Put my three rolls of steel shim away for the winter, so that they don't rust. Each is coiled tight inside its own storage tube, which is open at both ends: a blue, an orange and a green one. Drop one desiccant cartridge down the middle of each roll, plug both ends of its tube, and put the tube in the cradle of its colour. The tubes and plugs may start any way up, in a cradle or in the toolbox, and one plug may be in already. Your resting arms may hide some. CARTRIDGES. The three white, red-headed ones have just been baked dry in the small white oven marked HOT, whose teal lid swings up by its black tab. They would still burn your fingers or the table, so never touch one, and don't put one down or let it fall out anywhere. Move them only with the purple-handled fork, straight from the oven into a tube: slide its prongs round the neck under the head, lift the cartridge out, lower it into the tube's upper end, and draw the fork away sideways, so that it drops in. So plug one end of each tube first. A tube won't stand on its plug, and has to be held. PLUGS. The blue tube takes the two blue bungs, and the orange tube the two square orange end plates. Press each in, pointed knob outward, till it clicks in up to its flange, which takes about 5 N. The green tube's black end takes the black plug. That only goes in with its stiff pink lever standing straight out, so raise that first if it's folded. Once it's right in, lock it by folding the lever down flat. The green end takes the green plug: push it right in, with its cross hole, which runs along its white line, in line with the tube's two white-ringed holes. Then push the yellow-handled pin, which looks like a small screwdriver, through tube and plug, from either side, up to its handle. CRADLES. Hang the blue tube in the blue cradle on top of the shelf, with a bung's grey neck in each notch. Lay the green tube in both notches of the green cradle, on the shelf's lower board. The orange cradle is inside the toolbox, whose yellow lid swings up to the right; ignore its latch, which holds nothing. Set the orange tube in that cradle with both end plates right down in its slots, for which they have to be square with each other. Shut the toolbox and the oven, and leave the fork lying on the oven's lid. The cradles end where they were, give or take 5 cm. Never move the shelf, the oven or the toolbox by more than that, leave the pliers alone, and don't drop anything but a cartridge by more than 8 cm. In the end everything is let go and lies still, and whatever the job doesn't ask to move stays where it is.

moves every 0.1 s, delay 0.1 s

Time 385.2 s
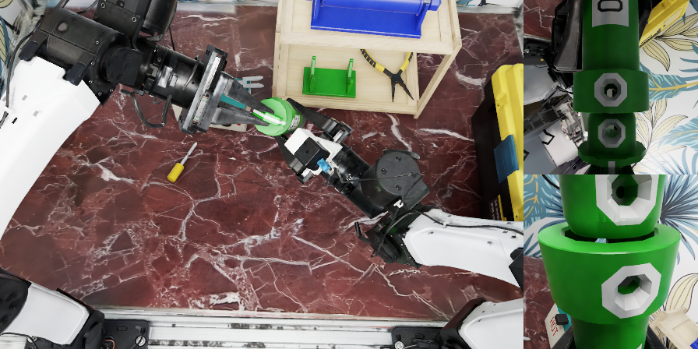C567 R508647336427485566563447557040 L504625320589543483541445573011

L500502502
hold
hold
hold
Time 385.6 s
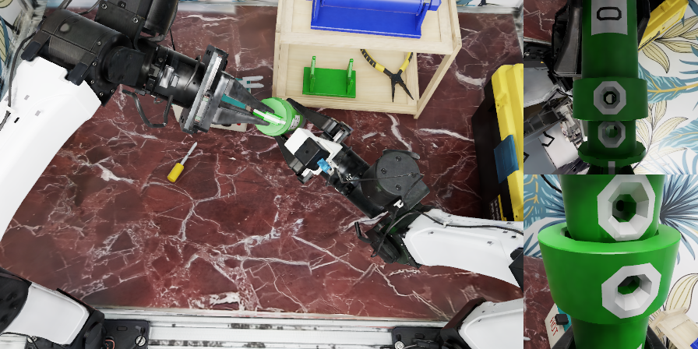C567 R508647336427485566563447557040 L504626321589543483541444572011

hold
L498500501
L497500502499501500490
L498503503
L500504503
L501503503
R500499500 L501503502
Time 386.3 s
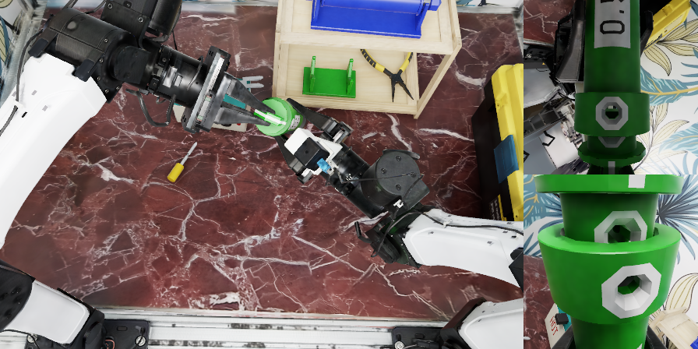C567 R508647336427485566563447557040 L505628322588544482542446573011

L501504503
R499498500 L501505504
R500498500 L501504503
L501504503
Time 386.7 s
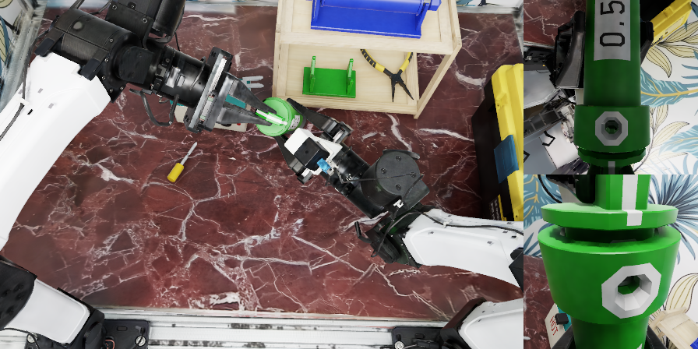C567 R508647336427485566563447557040 L505630323588544482542446573011

R500498500 L501504503
R499498499 L501503503
R500497500 L501503502
R500496499 L500502501
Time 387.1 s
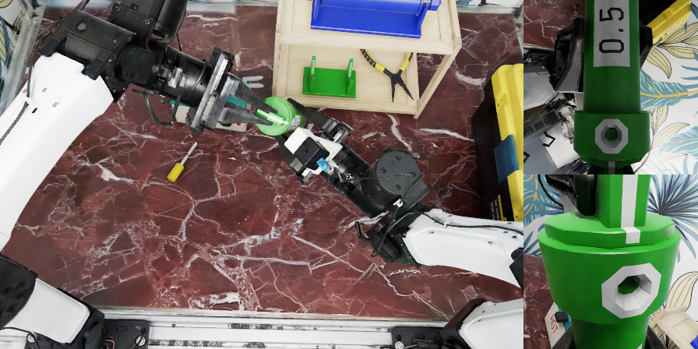C567 R508648336427486567563447557040 L506631324588544482542445573011

R499496499
R499496499
R499496499
R499496499
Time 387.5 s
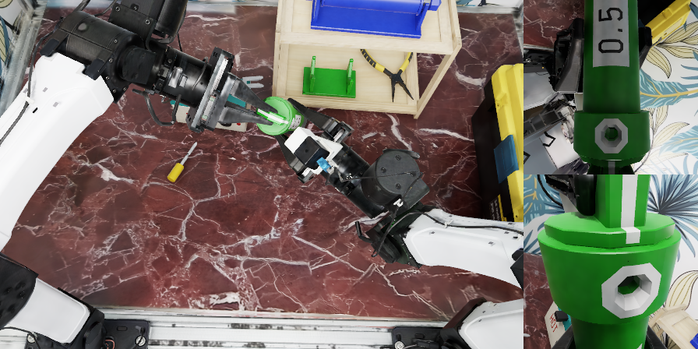C567 R508648336427487567563447557040 L506631324588543482542445572011

R499496499
R499496499
R499496499
R499496499
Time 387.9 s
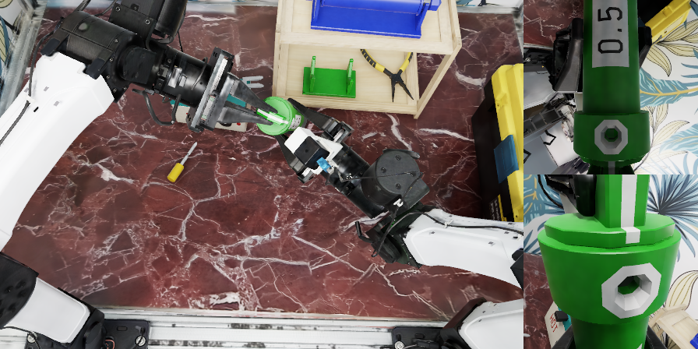C567 R508648336427487567563447557040 L506631324589543482542445572011

R499496499
R499496499
R499496499
R499496499
R499497499 L501501499
R500497500 L502500498
R500498500 L501500498501500501490
L501499498
L501499498
hold
L501499499501499501518
L501499499501499501518
L501499499501499501514
hold
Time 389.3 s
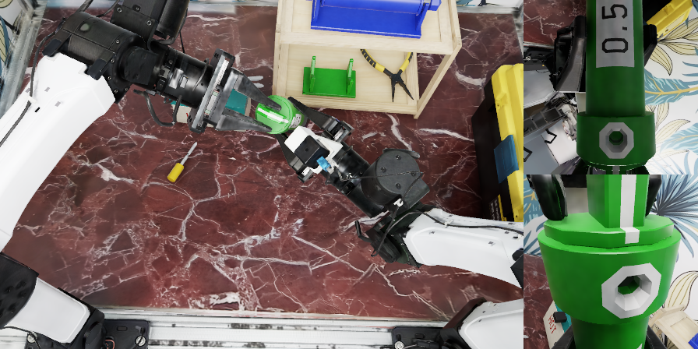C567 R508647336428486568563447557040 L506631323589542481542445572028

L499499501
L499498500
L494497502
L490496504
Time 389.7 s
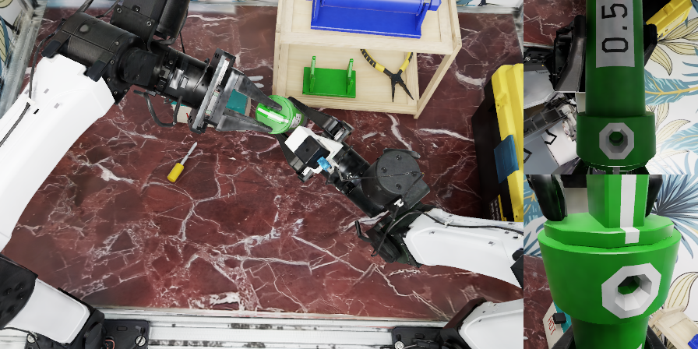C567 R508647336428485567563447557040 L506631323589542481542444572028

L483493505
L476489505
R497505503497494495490 L467493507503500502500
R494511505493489491490 L462500506505502503500
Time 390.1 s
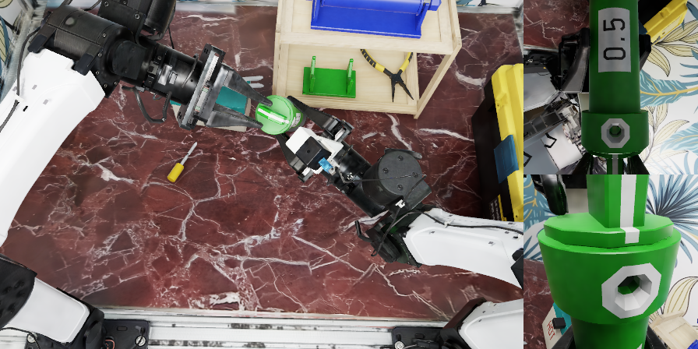C567 R508645335426483565563447557040 L502629325588544484541443571028

R492519506490486487490 L467517500508505505510
R495529507486486485490 L474528496512507507510
R495534504485488485490 L483529493512508506506
R495537502483487485490 L484531493515508508500
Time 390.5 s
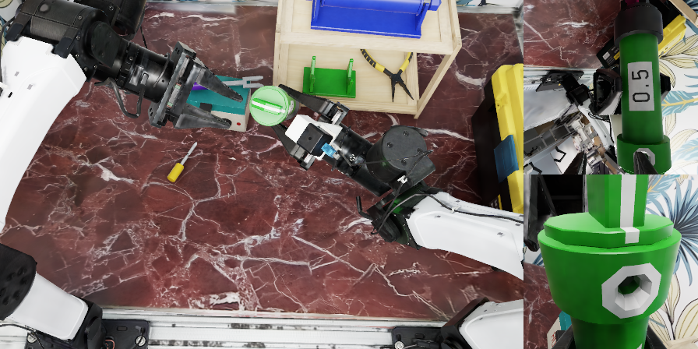C567 R505641337417485554552444565040 L492636327584552486547442566037

R495537502482486485490 L482527495519508508500
R497536503483489486490 L485517497518507505500
R497538503481488486490 L484518499520508506500
R496543502479486486490 L483522501521509508500
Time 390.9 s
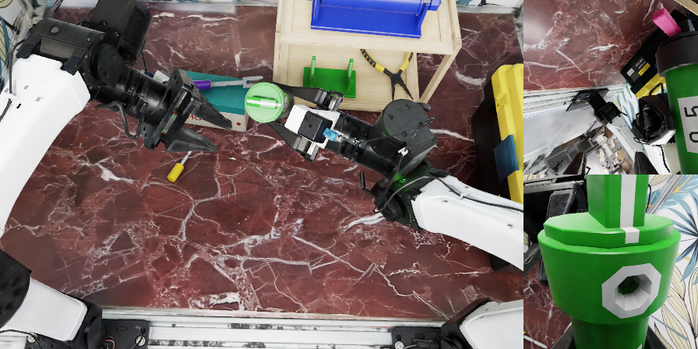C567 R503641337409493542538444574040 L488648325577562488557439555038

R496545504476483486490 L480529500523511510500
R497544503475482486490 L479530501524512512500
R497542501474481487490 L478528504524513512500
R497540498473481488490 L479526505524513512500
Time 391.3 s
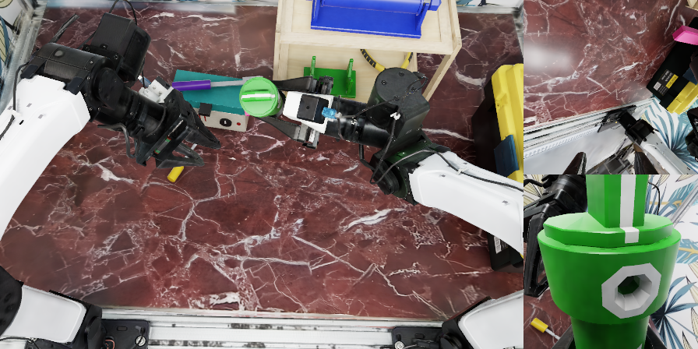C567 R500644339403503526521450584040 L482660324568573493570439538038

R497541497472481489490 L479525506524514513500
R498541497471481490490 L480524506524514513500
R501539495475487491490 L481522507524515513500
R504535494479493492490 L482521508524515513500
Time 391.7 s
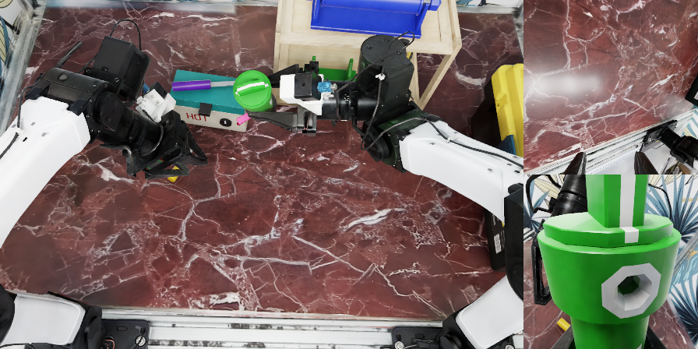C567 R497646341401508506502461592040 L475671324556583500582445517038

R507530493483497492490 L482520509523516514500
R507528495485499493490 L482519511523516514500
R506527497485500493490 L483517513522516514500
R506527499486501493490 L484516513522516515500
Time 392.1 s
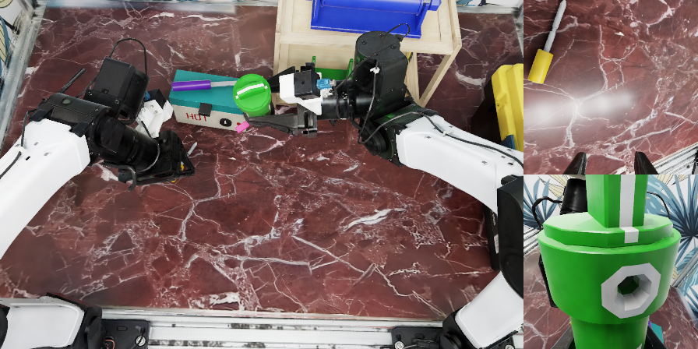C567 R497648339400509500497465594040 L468680325543590510590457496038

R506526499486501493490 L485515514522517515500
R505524499488501493490 L486513514521517515500
R503520497490501495490 L491506513516513510500
R502515496492500496490 L493503513515513509500
